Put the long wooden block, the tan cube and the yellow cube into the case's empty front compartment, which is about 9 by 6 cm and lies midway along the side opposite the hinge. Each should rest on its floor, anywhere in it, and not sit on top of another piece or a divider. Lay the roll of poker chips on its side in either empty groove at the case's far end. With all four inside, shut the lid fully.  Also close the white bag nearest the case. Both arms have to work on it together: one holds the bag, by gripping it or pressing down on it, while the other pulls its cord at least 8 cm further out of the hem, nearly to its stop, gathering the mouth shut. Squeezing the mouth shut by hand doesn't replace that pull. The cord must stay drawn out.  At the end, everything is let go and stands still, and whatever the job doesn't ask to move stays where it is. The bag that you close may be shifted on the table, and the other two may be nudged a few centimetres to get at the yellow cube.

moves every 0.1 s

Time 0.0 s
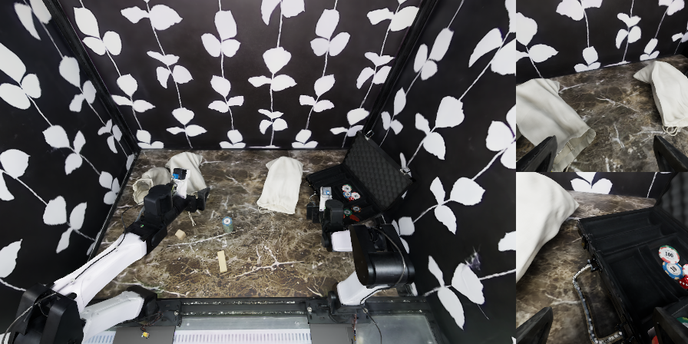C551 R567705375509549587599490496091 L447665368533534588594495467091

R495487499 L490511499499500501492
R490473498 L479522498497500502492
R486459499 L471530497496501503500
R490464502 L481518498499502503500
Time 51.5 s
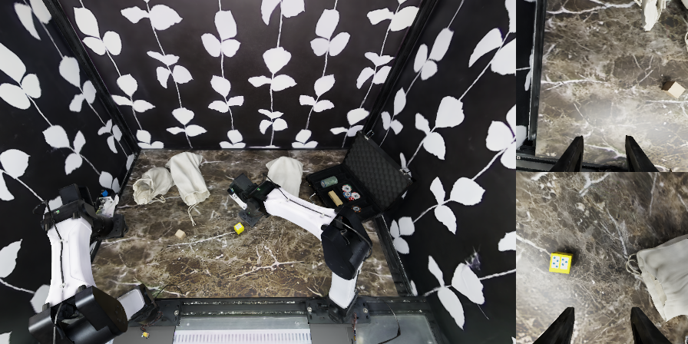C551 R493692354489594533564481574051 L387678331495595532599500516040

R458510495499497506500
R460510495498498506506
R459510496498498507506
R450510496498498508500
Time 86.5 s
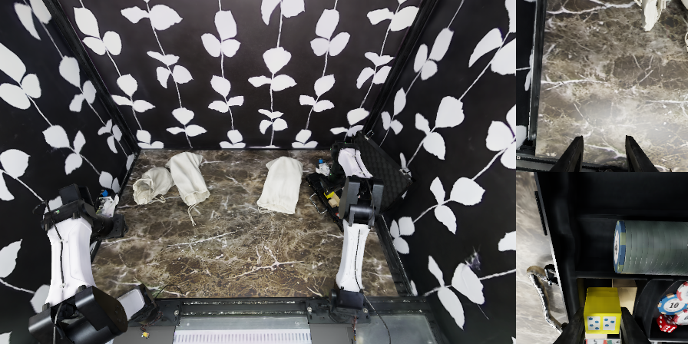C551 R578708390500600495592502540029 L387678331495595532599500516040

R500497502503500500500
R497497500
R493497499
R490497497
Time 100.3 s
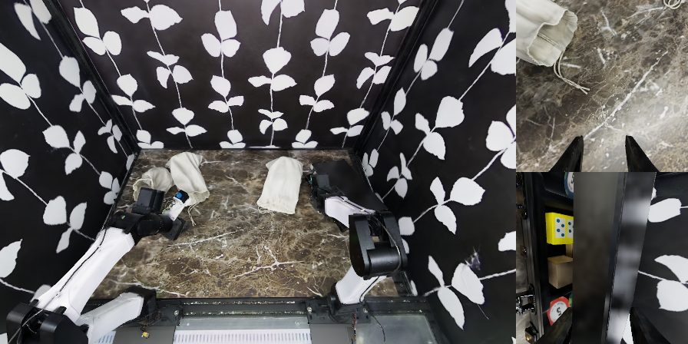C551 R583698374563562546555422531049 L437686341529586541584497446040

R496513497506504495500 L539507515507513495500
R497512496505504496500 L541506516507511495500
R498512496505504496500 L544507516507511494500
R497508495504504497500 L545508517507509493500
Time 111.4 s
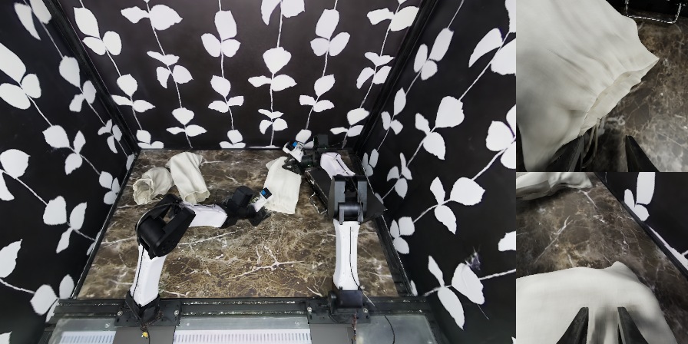C551 R530696419423555532538500592025 L511714370566565538554494416040

R500508498497501498500 L500510504
R500508498497501498500 L498506504
R500508498497501498500 L498503504
R500508498497501498500 L499504498
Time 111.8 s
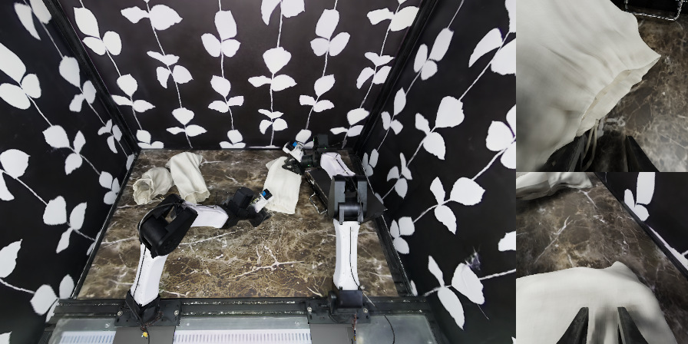C551 R530696419423555532538500592025 L511715370566565538554494416040

R500508498497501498500 L500504492
R500508498497501498500 L502504486
R500508498497501498500 L503503481
R500508498497501498500 L505502480
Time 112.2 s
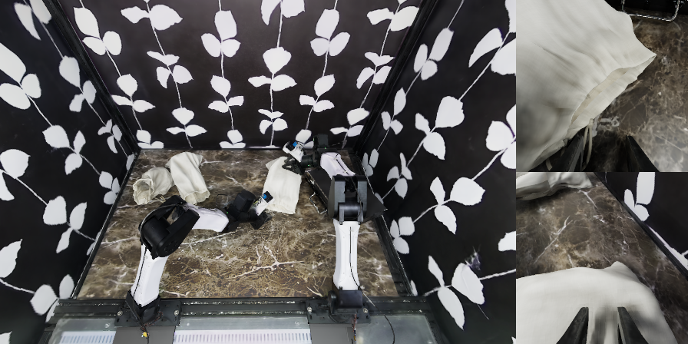C551 R530696419423555532538500592025 L512716368566563540555496417040

R500508498497501498500 L506501477
R500508498497501498500 L509502477
R500508497497501498500 L510502479
R500508497497501498500 L511501480
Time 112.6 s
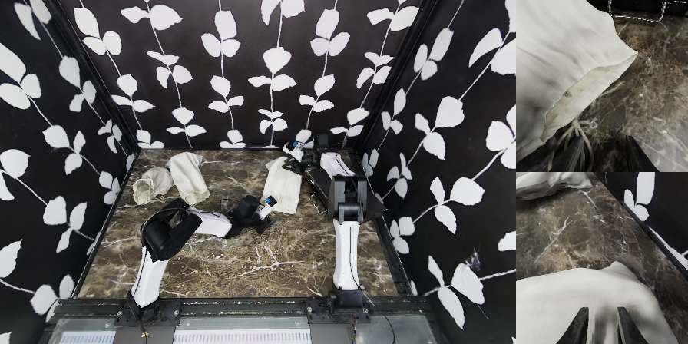C551 R530695419423555532538500592025 L516716363566562541555496417040

R500508497497501498500 L512501481
R500508497497501498500 L508502485
R500508497497501498500 L505502488
R500508497497501498500 L500493492
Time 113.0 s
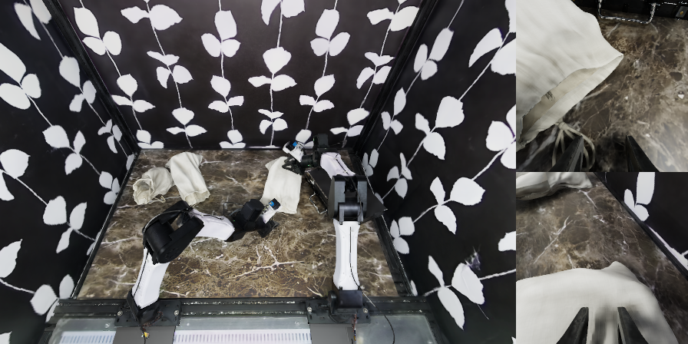C551 R530696419423555532538500592025 L519716360567562541555496417040

R500508497497501498500 L496484495
R500508497497501498500 L492482499495497506500
R500508497497501498500 L489481503493495510500
R500508498497501498500 L486482508492492513500
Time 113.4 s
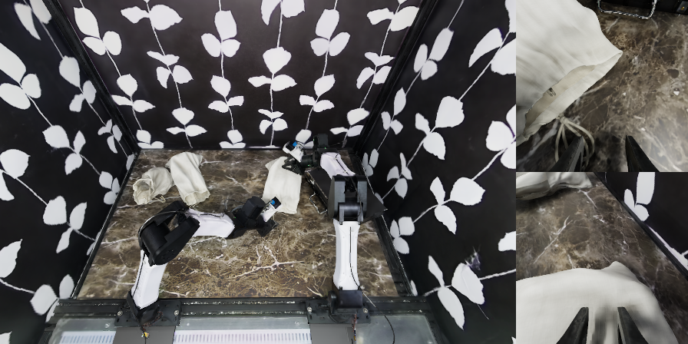C551 R530696419423555532538500592025 L518713360562568538556495418040

R500508498497501498500 L482487509490490516500
R500508497497501498500 L481493505492492514500
R500508497497501498500 L480496503492492515500
R500508497497501498500 L479499502492492515500
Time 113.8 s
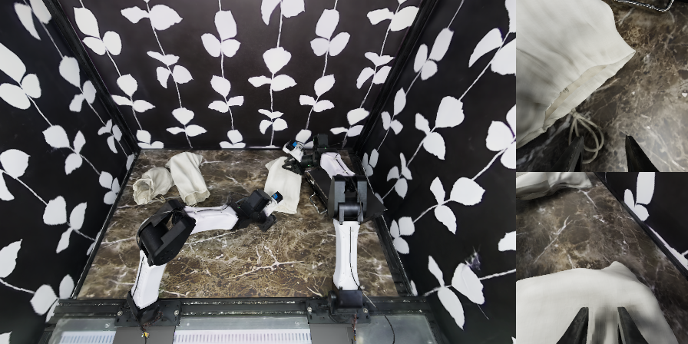C551 R530696419423555532538500592025 L516711361553577536561495421040

R500508497497501498500 L480496505492492514500
R500508497497501498500 L484499504494494511500
R500508498497501498500 L481505503493494512500
R500508497497501498500 L480510502492493513500
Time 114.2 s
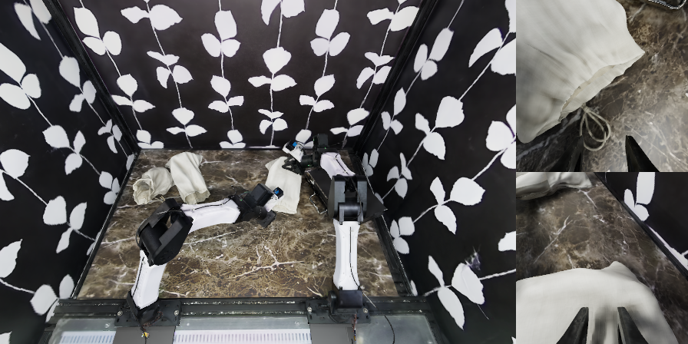C551 R530696419423555532538500592025 L514708362544583534565497424040

R500508497497501498500 L480509504492493514500
R500508498497501498500 L480508505493493513500
R500508497497501498500 L482507503494494511500
R500508497497501498500 L484508501496495508500
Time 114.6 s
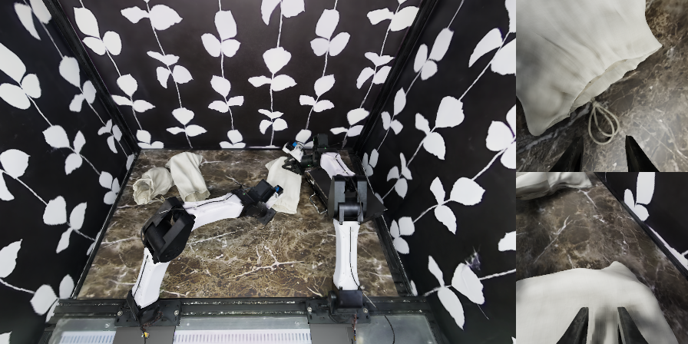C551 R530696419423555532538500592025 L512708364536588531568498427040

R500508497497501498500 L487507500497497506500
R500508498497501498500 L489506500498497505500
R500507498497501498500 L491505501498498504500
R500508498497501498500 L491505502499498504500
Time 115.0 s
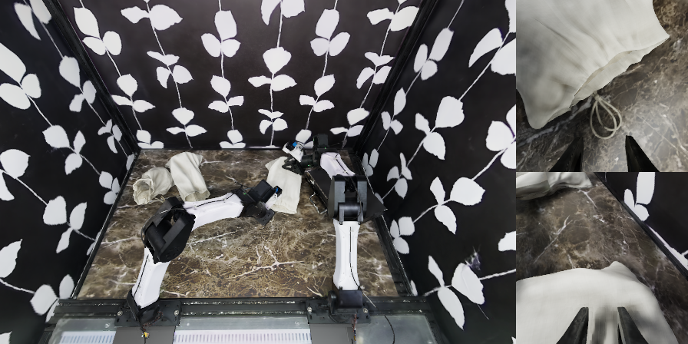C551 R530696419423555532538500592025 L510709363533590530569499428040

R500508497497501498500 L493503503499498503500
R500508497497501498500 L496501503
R500508497497501498500 L499500501
R500508497497501498500
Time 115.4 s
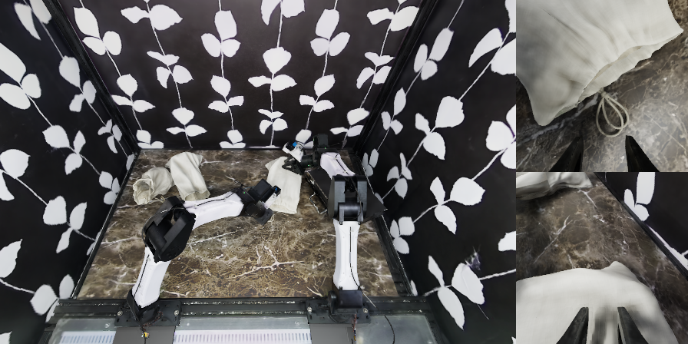C551 R530696419423555532538500592025 L508710364530590530570500429040

R500508497497501498500
R500508497497501498500
R500508497497501498500
R500508497497501498500 L505503501500492500500
R500508497497501498500 L509507502500484500500
R500508498497501498500 L511510504500477500500
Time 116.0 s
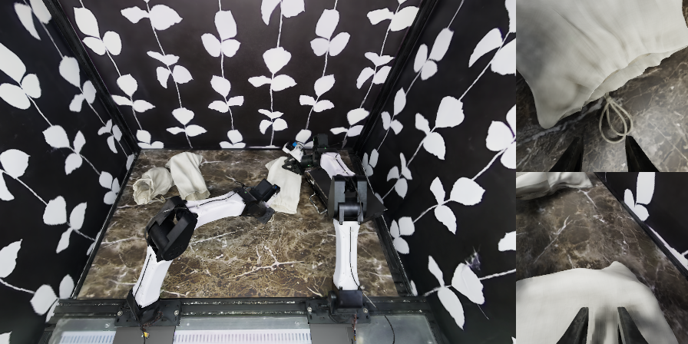C551 R530696419423555532538500592025 L509711365527590533577500436040

R500508498497501498500 L512512501500474500500
R500508497497501498500 L507508500500480500500
R500508498497501498500 L503507502501484500500
R500508497497501498500 L499506503501487500500
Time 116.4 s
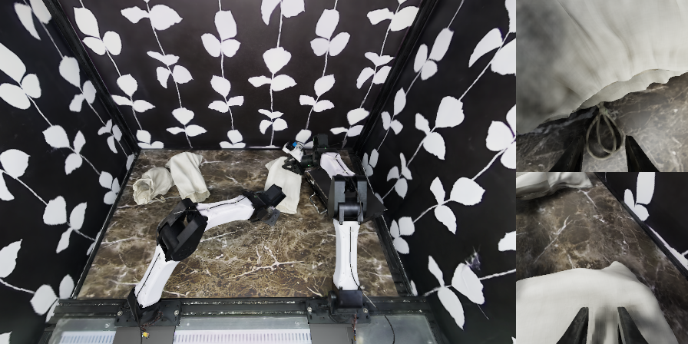C551 R530696419423555532538500592025 L513714365521590537587500451040

R500508497497501498500 L501507503501489500500
R500508497497501498500 L501509502500493500500
R500508497497501498500 L501509500500496500500
R500507498497501498500 L501509500
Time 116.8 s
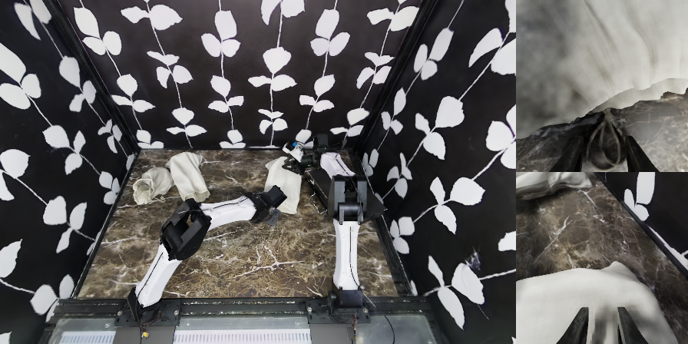C551 R530696419423555532538500592025 L512717366518591538591500458040

R500508497497501498500 L502507500
R500508497497501498500 L502505500501500500495
R500508497497501498500 L502505500501500500495
R500508497497501498500 L502505499501500501492
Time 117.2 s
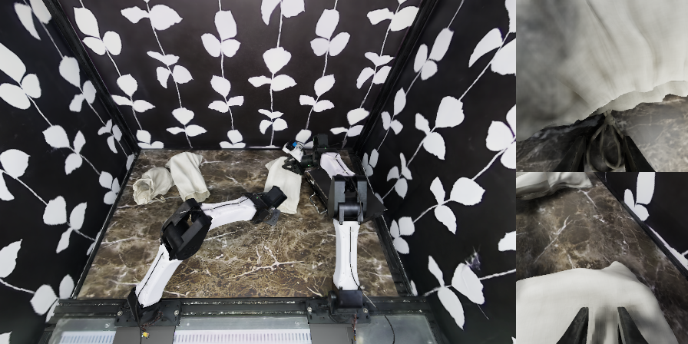C551 R530696419423555532538500592025 L513717367518590539591500458035

R500508498497501498500 L501505499501501501492
R500508498497501498500 L502505499500501500492
R500508497497501498500 L501505498500501500492
R500508497497501498500 L501505498500501500495
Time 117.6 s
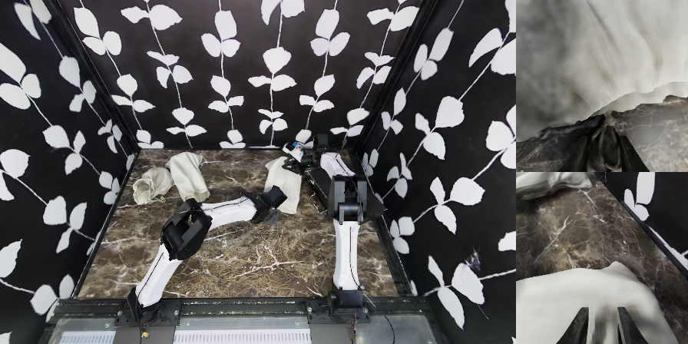C551 R530696419423555532538500592025 L513717367518590539591500459030

R500508497497501498500 L501505498500501500495
R500508497497501498500 L501505498500501500506
R500507497497501498500 L501505499
R500508497497501498500 L501504498
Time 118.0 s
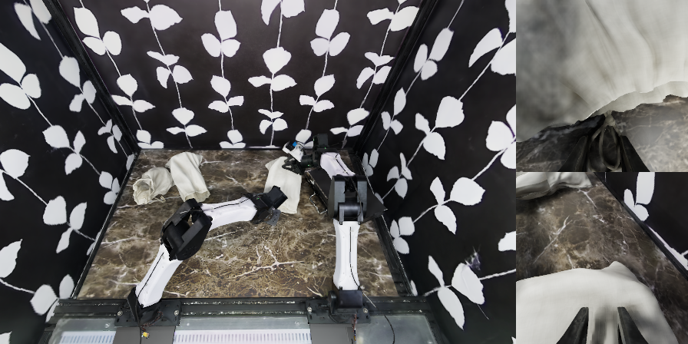C551 R530696419423555532538500592025 L513717367518590540591501459030

R500508497497501498500 L501504498
R500508497497501499500 L500504498
R500508497497501499500 L499504498
R500508497497501499500 L499504498
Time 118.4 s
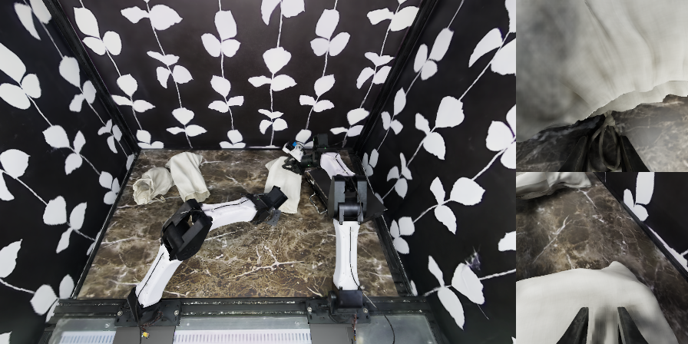C551 R530696420423555532538499592025 L513717367518590541591501458030

R500508497497501499500 L499504498
R500508496497501499500 L498504499
R500508496496501499500 L498504499
R500508496496501499500 L498504499
R500507496496501499500 L498504499
R500507496496501499500 L498504499
R500509496496501499500 L498498496
R500510496496501499500 L499493494
R500511496496501499500 L500489488
R500512496496501499500 L501486483
R500512496496501499500 L502486473
R500512496496501499500 L504487463
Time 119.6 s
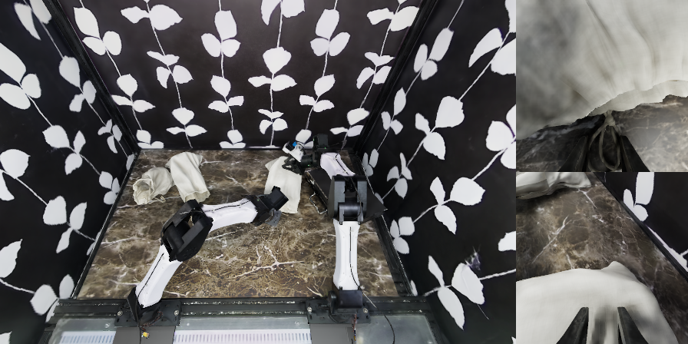C551 R530696420423555532538499592025 L514717366517588543592501460030

R500512496496501499500 L505486455497501501500
R500512496496501499500 L506486449496502502500
R500511497497501499500 L503487449495502502500
R500510497497501499500 L499487453495502503500
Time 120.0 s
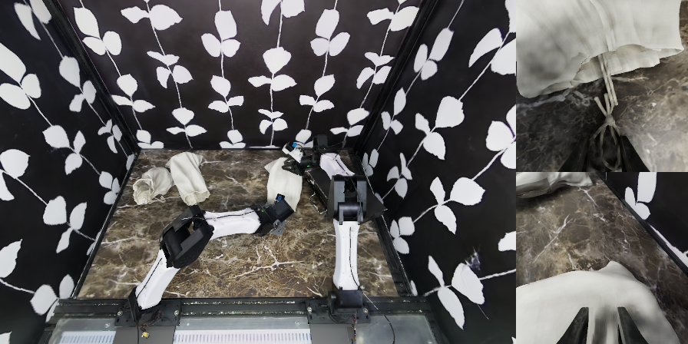C551 R529697419423555532538500592025 L518717358519587545592500460030

R501509498 L495488460495502504500
R502507499 L494489464495502504500
R502507500 L493490466495502504500
R502506500 L492491467494503505500
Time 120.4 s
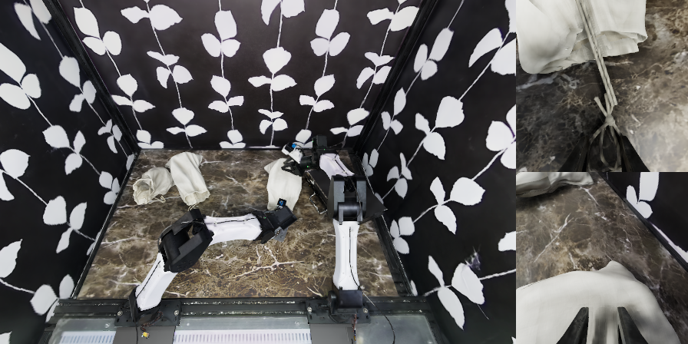C551 R529697419423555531538501593025 L519716352520586546592499461030

R502506500 L492491470494503505500
R503505500 L491493470493503505500
R502505500 L491494469493503505500
R503506500 L491494467493504505500
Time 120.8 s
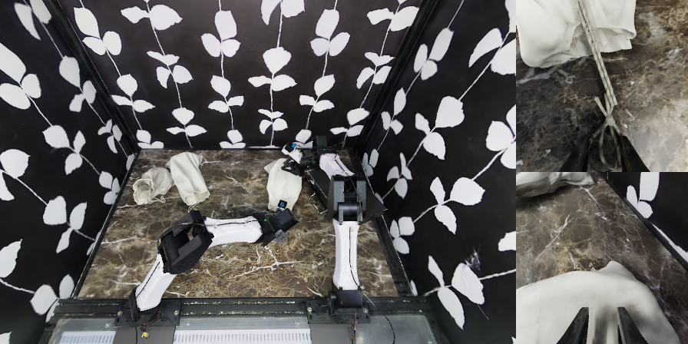C551 R529697418423555531538501593025 L520716351520586547592499462030

R503505500 L491495465493504506500
R503505501 L490496467492504506500
R503505501 L490497470492504506500
R503506501 L489497472492504506500
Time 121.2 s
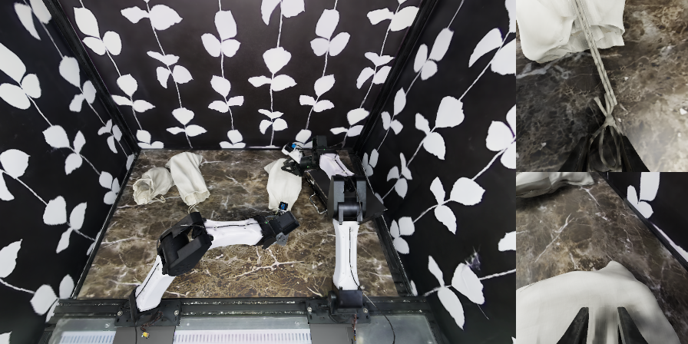C551 R529697418423555531538501593025 L521715349521585548592499462030

R503505501 L488497472492504507500
R503505501 L488497472492504507500
R503505501 L488497473491504507500
R503506501 L488498475492504507500
R503505501 L487501481493503507500
